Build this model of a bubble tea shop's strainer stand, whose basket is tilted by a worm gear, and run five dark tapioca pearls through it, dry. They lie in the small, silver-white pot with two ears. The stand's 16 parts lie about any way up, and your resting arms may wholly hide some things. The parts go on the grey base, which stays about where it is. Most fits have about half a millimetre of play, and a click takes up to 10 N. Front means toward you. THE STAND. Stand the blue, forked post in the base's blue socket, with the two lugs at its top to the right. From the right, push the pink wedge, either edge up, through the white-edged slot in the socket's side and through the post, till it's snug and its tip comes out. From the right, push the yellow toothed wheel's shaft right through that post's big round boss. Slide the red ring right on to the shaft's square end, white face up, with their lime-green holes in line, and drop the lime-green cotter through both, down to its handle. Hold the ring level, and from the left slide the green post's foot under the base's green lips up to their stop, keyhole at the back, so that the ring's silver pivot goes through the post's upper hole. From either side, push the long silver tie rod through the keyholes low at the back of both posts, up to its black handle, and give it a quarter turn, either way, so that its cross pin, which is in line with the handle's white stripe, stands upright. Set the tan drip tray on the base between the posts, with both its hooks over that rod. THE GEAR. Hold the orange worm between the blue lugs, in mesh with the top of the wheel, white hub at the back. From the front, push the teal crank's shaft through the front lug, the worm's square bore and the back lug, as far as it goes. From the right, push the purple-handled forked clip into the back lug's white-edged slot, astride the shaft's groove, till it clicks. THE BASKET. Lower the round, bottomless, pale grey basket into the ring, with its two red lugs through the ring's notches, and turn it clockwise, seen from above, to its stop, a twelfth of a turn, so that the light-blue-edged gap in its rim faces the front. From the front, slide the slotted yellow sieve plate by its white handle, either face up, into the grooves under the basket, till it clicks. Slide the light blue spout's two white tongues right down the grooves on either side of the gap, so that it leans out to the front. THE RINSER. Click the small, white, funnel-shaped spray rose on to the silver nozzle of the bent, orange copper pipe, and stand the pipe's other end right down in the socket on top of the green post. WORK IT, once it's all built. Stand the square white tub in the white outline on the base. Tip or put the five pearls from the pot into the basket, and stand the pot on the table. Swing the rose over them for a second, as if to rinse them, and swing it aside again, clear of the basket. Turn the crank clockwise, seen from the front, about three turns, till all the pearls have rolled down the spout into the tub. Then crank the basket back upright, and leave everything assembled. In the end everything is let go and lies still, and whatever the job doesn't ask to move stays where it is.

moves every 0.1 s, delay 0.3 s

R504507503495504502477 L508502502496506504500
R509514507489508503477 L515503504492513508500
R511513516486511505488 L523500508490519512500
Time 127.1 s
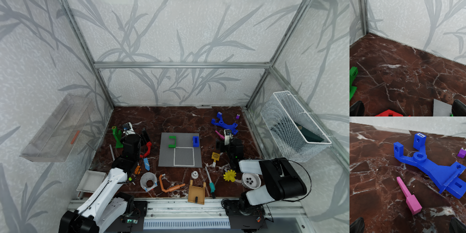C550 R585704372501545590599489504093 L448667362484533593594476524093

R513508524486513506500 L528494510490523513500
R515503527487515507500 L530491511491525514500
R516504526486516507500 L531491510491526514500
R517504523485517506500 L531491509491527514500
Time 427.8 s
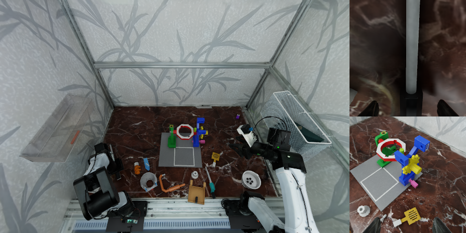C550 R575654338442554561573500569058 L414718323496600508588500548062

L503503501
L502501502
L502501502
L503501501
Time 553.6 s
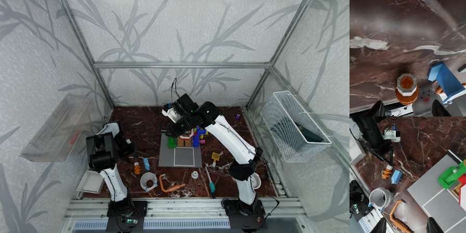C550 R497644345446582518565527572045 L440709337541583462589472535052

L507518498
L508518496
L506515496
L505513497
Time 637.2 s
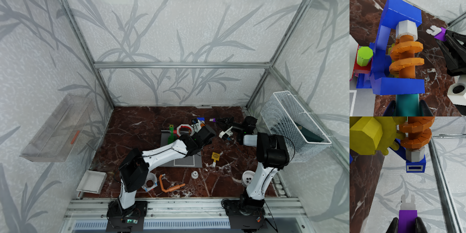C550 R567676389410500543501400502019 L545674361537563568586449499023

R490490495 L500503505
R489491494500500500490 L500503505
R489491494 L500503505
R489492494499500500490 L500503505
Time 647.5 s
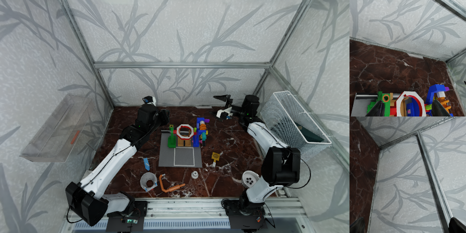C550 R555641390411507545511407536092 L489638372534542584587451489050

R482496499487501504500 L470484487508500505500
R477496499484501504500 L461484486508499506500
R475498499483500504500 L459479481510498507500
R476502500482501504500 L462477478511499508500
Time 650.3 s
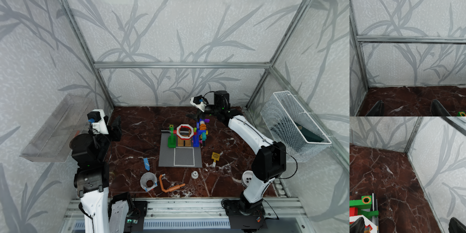C550 R523647389415532542530462588092 L437614345505502600600496495050

R498499498 L500505499
R499499499 L500504500
L500502500
hold
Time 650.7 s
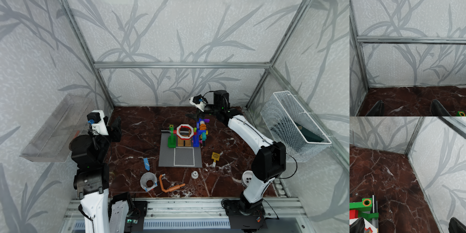C550 R522646389415531542529462588092 L438614344505502600600497495050

hold
hold
hold
R488504497493503500500 L493499492502496503500
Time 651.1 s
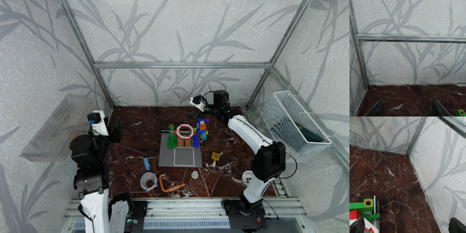C550 R522646388414531540528462588092 L438615344505504600600496495050

R477510493485504500500 L485498484504493505500
R467517489478507499500 L487498485504493504500
R466524487473509498500 L494498492502497503500
R469529487470512496500 L502498499
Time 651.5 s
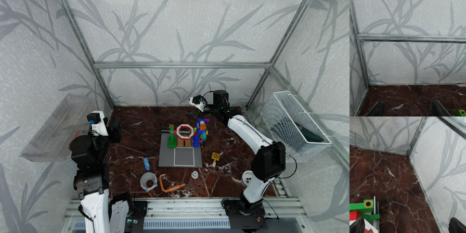C550 R521646388414531540528462588092 L437615343504504600600496496050

R472531487469514495500 L501501502
R474531484469515494500 L502501502
R475532481470516494500 L501501502
R487526487477513494500 L501501502
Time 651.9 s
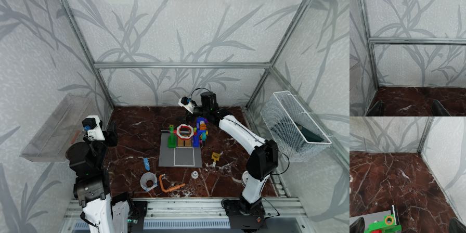C550 R506650383415540535530482594092 L433614339497500600600499503050

R488525486479514493500 L500500502
R487525484479515492500
R490521487482514493500
R486524480481514493500
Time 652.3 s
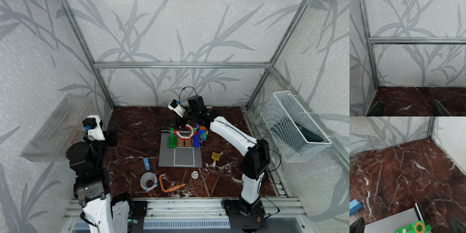C550 R497656376419550531536501593092 L434614339497500600600500503050

R487526477481515491500 L501498499
R491523482484514492500 L501498499
R490523478484515491500 L501498499
R491525476483517490500
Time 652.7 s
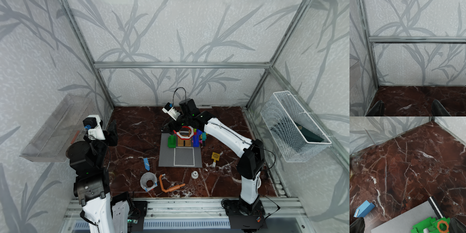C550 R490661370426561529546514588092 L433615340498501600600500502050

R493522480485516490500
R493523475486516489500 L499498499
R495525472486518488500 L499498499
R498522475488518488500 L499498499
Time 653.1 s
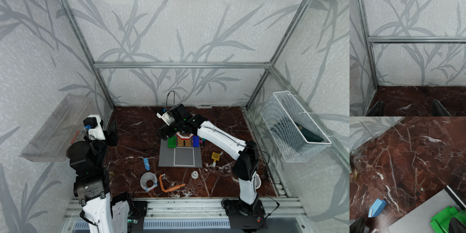C550 R484666361433569527556523580092 L434615340498501600600500502050

R498522471489519487500
R500523469490520486500
R503522472492520487500
R505521469493520486500
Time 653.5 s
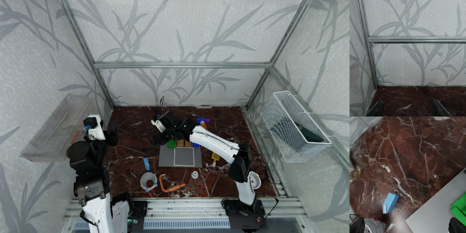C550 R478671351442578525566527571092 L434615340498501600600500502050

R507521468495522485500
R508518470497522486500
R510517467499522486500
R513516466501522485500
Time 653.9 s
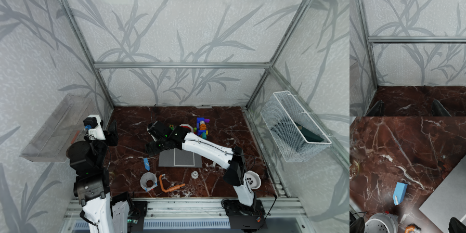C550 R475675339453585525577525559092 L434615340498501600600500502050

R514514468503523486500
R515511467506522487500
R518509467508522487500
R519507468510521488500
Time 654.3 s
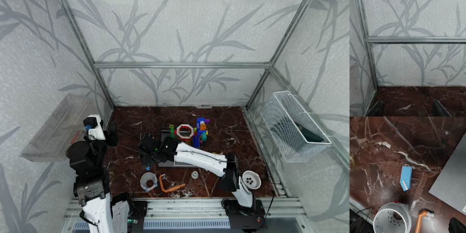C550 R472678326466589529587518547092 L434614340499501600600500501050

R517504469512519490500
R516504469513516491500
R515502473513514493500
R508506482511510495500
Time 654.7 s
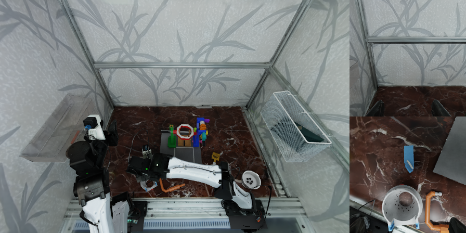C550 R471679312476590536593511536092 L434614340499501600600500501050

R501509490509507497500
R497518500507504497500
R496525506506502495500
R497528512505502495500
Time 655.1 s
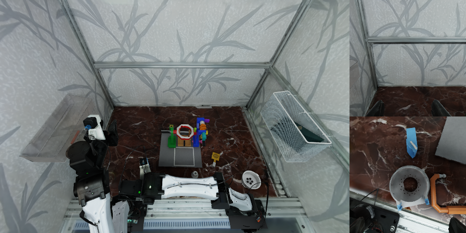C550 R470680297481588544596506529092 L434614340499501600600500501050

R499529516505502495500
R501527517505501495500
R503521517505501496500
R506517516505501495500
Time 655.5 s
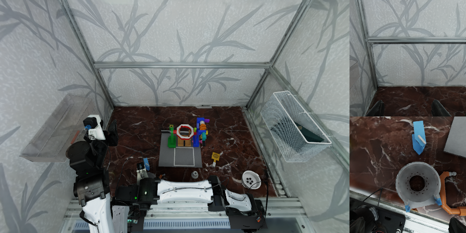C550 R467685296480587545596507529092 L434614340499501600600500501050

R508515514505502495500
R510513513504502494500
R512513513504502494500
R514514514504502493500
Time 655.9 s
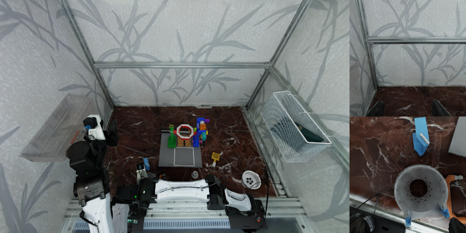C550 R465692298481587545596506528092 L434614340499501600600500501050

R515515514504502492500
R513510512504502494500
R512507510504502494500
R512506509504501494500
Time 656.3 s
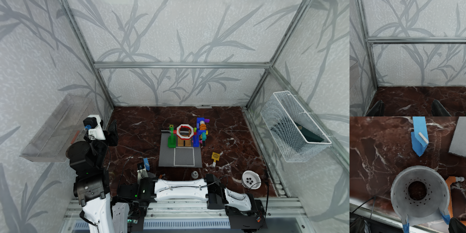C550 R465694299482587546596505528092 L434614340499501600600500501050

R512505509504501494500
R512505509504501494500
R512505509504501494500
R511504508504501495500
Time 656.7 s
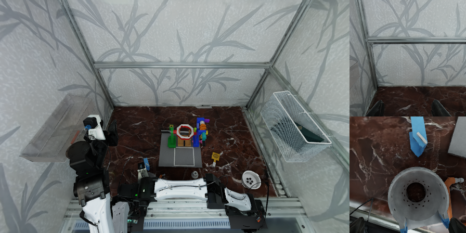C550 R466696300483587546596504528092 L434614340499501600600500501050

R508501507504501496500
R505499504503501498500
R503497502
R501498501
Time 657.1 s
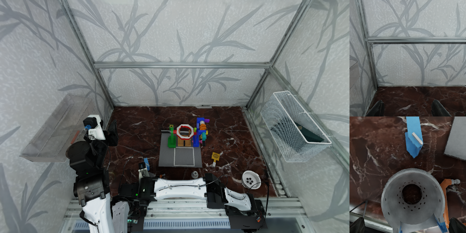C550 R467697301486587547596501527092 L434614340498501600600500502050

R501498500
hold
hold
hold
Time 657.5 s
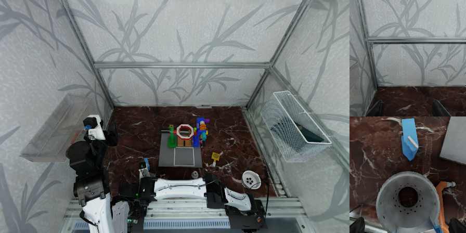C550 R468697303487586549596499527092 L434614340498501600600500502050

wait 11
R495502501498500502500
R490505503497499503500
R490508506498499503500
R490512509
R492512507
R493514505
R493516503
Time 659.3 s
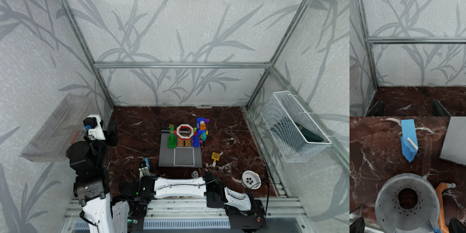C550 R468698304487586549596500526092 L434614340498501600600500502050

R493516503
R494515502
R496516503499500499500
R497517502
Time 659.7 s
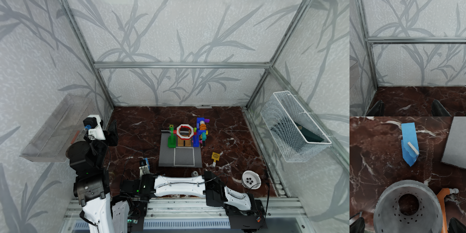C550 R467699306486586549596501527092 L434614340498501600600500502050

R498518503
R499519503499500498500
R498516502
R496512501
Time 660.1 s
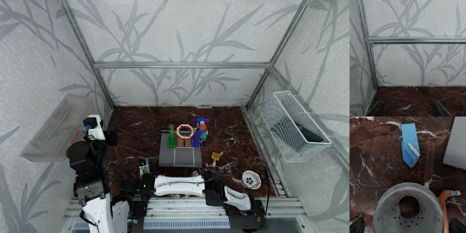C550 R467700307486586549596501526092 L434614340498501600600500502050

R496512500
R496511500
R496512500
R497511500
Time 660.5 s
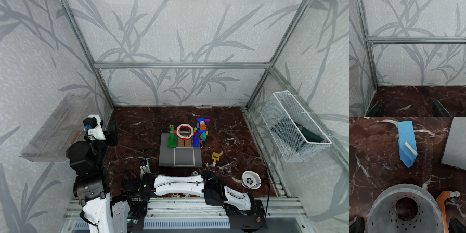C550 R468702307487586549597500526092 L434614340498501600600500502050

R497511500
R498508500
R499503500
R498498500
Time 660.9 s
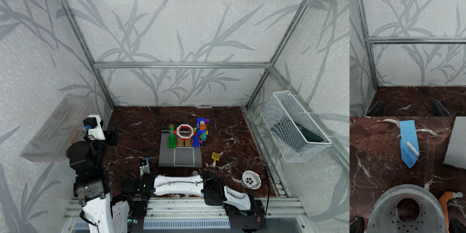C550 R467703307486586549597500526092 L434614340498501600600500502050

R499497500
R499497500
R499497500
hold
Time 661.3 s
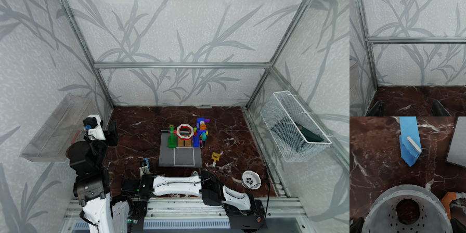C550 R467705307488587548596499526092 L434614340498501600600500502050

hold
hold
hold
R500500500500500500460
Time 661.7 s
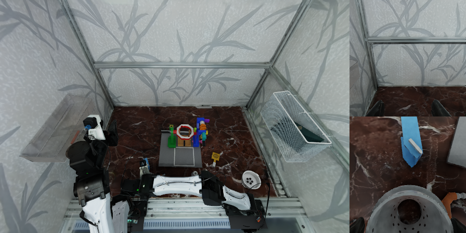C550 R466705307487587548596500526092 L434614340498501600600500502050

R500500500500500500460
R500500500500500500460
R501500500500500500460
R500500500500500500460
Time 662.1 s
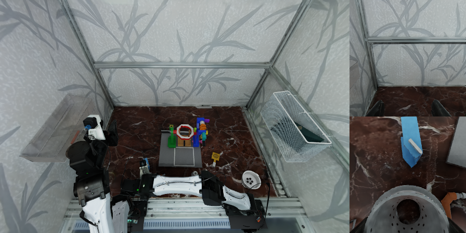C550 R466704307487587548596500526079 L434614340498501600600500502050

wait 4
R505492500500500497490
R510484499499499494490
R509473501499499495490
R508465504499498497490
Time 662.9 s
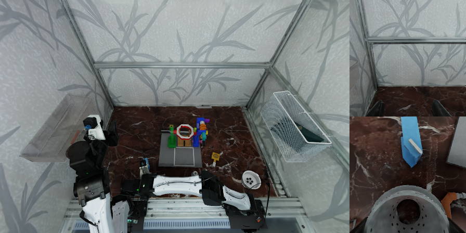C550 R466704307487587548596500526080 L434614340498501600600500502050

R511462514499498498490
R516463523498498498490
R523462535498498498490
R526456542
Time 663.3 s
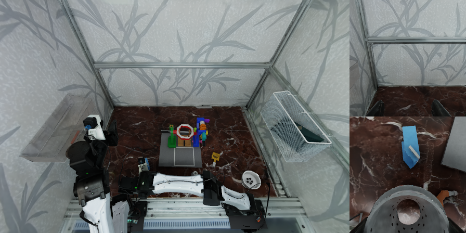C550 R466697308487587547596499528080 L434614340498501600600500502050

R529447545
R530436544501497505490
R530437537501497506490
R529441531501497507490
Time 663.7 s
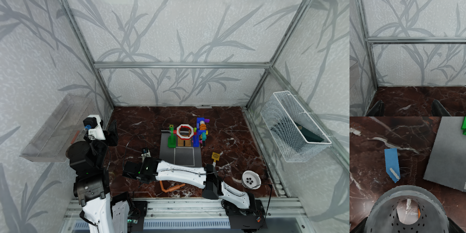C550 R472692320493589544596494527080 L434614340498501600600500502050

R526450526501496506490
R525457525502496505490
R526460525502496504490
R526462524502497504490
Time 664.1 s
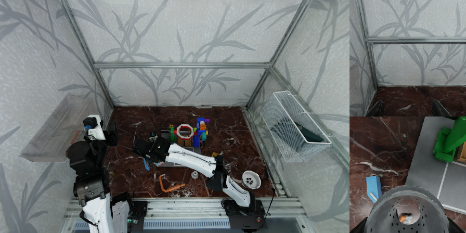C550 R481679334492590543597496526080 L434614340498501600600500502050

R528463527502497504490
R528462528503497505490
R527459528504497506490
R526459529505497507490
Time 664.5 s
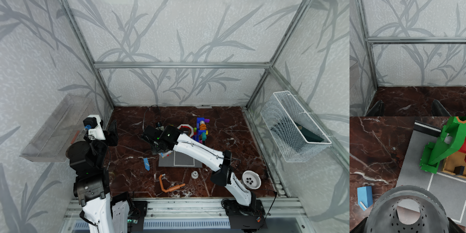C550 R489673344491590543596497527080 L434614340498501600600500502050

R526461529506497507490
R525462530506497507490
R526464530507497507490
R526467530507497506490
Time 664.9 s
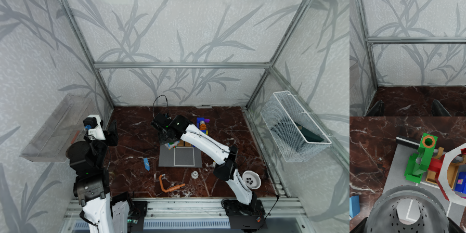C550 R497670354491590542596497527080 L434614340498501600600500502050

R527467531508497506490
R525469529510500504490
R533470535512504502490
R539471542515507500490
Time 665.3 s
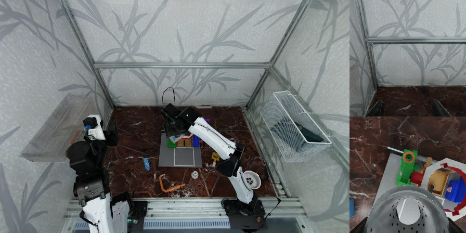C550 R504666362486591540595501530080 L434614340498501600600500502050

R544472546516509499490
R543475547518511498490
R543478549520514497490
R543483547521515494490
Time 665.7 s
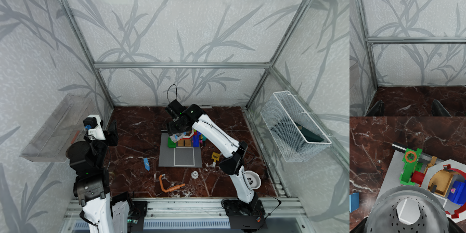C550 R505666363480592534594508534080 L434614340498501600600500502050

R543487546520515492490
R544489545519515491490
R544492545518515490490
R545494544517515489490
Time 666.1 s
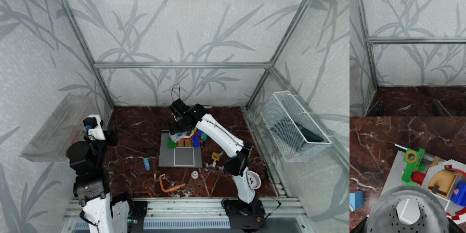C550 R506666363474591532592513536080 L434614340498501600600500502050

R545496543517515489490
R547498542516515488490
R548497541516516487490
R548496541515516487490
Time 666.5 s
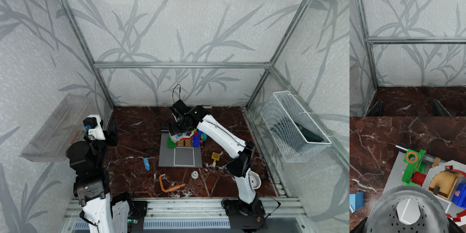C550 R506666363473590533592514536080 L434614340498501600600500502050

R549494540514516486490
R549494539514516486490
R550493539514516486490
R550493539514516486490
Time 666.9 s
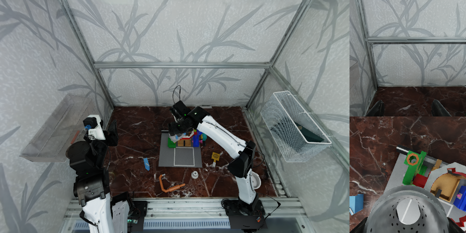C550 R505667364472590534592515536080 L434614340498501600600500502050

R550493539514516486490
R550493539514516486490
R550493539514516486490
R537488532514513491490
R525482525513510496490
R513476518512508501490
R513476518512508501490
R503459509515506506490
R493442500518504511490
R498436500520505510490
R507432501519506510490
R513442505516506507490
R517454509513506504490
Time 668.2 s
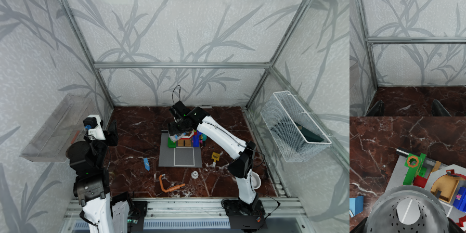C550 R505665364472588538592514536080 L434614340498501600600500502050

R521467513510507502490
R523475515509507500490
R526479518508507499490
R526481519507507498490
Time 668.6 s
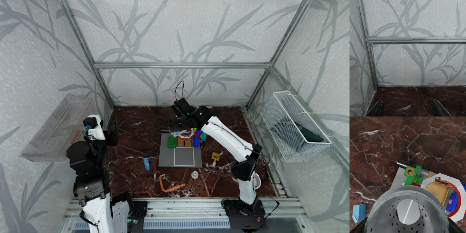C550 R506656365472583548593512534080 L434614340498501600600500502050

R524485517506506498490
R521489516504505498490
R515497513502503498490
R509502510501502498490
